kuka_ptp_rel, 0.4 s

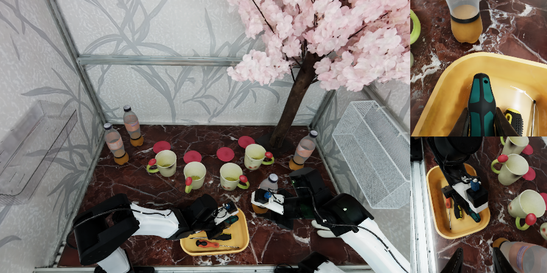R joints 30 48 54 -60 -23 -43, 154 -141 220, 27 61 -74, 96 -22 17, 33. L joints -58 91 34 16 8 8, 180 -43 51, 25 -71 -66, -94 -33 0, 29. Camera -142 51 886, 67 -1 -74, 1 -100 2

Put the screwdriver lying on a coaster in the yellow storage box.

R: PTP_REL {A1 -0.02, A2 -0.53, A3 -0.20, A4 0.19, A5 -0.19, A6 -0.10}
R: GRIP(33.1)
L: PTP_REL {A1 0.08, A2 2.54, A3 -0.46, A4 2.98, A5 0.27, A6 0.34}
L: GRIP(0.0)
